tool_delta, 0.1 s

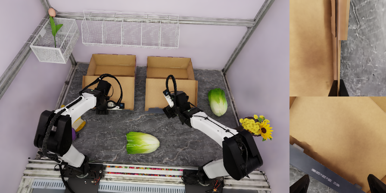R 180 797 471, -8 73 68, 81 -35 48, 91. L -209 833 459, 0 96 27, -1 27 -96, 3. Camera 908, 2 83 55, 100 -2 0

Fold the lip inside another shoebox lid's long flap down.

R492494499509490471501 L500510501468500502497
